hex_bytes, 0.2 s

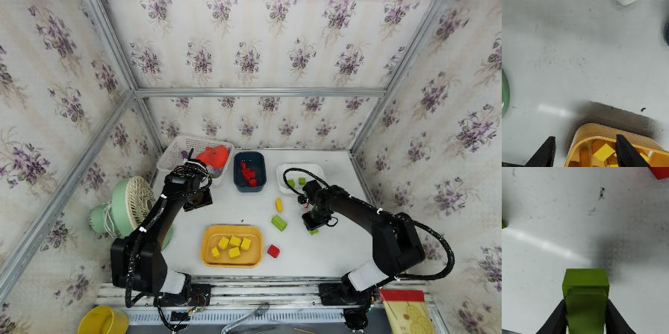R 270 834 370, 0 100 -1, 91 0 43, 31. L -194 729 417, 0 97 25, 95 -8 30, 52. Camera 889, 1 77 64, 100 -1 0

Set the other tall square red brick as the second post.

7DB90E7808007DE7F7FFF7B08657FD81E7FD8F16D0
